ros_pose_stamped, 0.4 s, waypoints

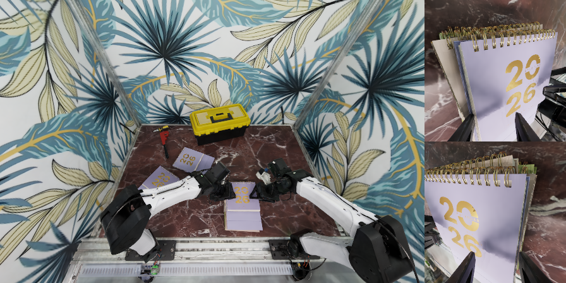R 195 -158 84, -3 52 -86, -4 -86 -52, 50. L 198 -35 89, -1 -59 -81, -4 -81 59, 47. Camera -35 58 797, 62 -2 -78, -1 -100 1
right_pose: {position: {x: 0.1946, y: -0.1576, z: 0.0844}, orientation: {x: -0.963, y: 0.017, z: 0.018, w: 0.268}}
right_gripper: {position: 0.0504}
left_pose: {position: {x: 0.1978, y: -0.0351, z: 0.0885}, orientation: {x: 0.951, y: -0.021, z: 0.000, w: 0.310}}
left_gripper: {position: 0.0472}

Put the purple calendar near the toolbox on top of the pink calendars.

right_pose: {position: {x: 0.1990, y: -0.1624, z: 0.0858}, orientation: {x: -0.964, y: 0.016, z: 0.002, w: 0.265}}
right_gripper: {position: 0.0503}
left_pose: {position: {x: 0.1951, y: -0.0239, z: 0.0810}, orientation: {x: 0.956, y: -0.015, z: -0.004, w: 0.293}}
left_gripper: {position: 0.0474}
